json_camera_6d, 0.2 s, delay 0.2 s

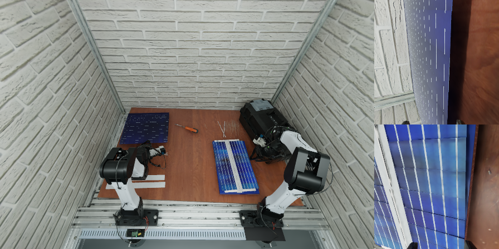R 387 198 862, -42 60 68, 91 28 32, 40. L -249 128 966, -4 -51 86, 1 86 51, 40. Camera 878, 0 -64 -77
{"right": {"position": [0.387, 0.198, 0.862], "rotation": [-0.001, -0.753, 0.658, 0.906, 0.279, 0.319], "gripper": 0.040}, "left": {"position": [-0.249, 0.128, 0.966], "rotation": [0.999, -0.033, 0.030, 0.013, 0.862, 0.507], "gripper": 0.040}}

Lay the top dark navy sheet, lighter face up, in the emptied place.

{"right": {"position": [0.387, 0.199, 0.861], "rotation": [-0.001, -0.753, 0.658, 0.906, 0.278, 0.319], "gripper": 0.040}, "left": {"position": [-0.249, 0.128, 0.966], "rotation": [0.999, -0.034, 0.029, 0.015, 0.862, 0.507], "gripper": 0.066}}
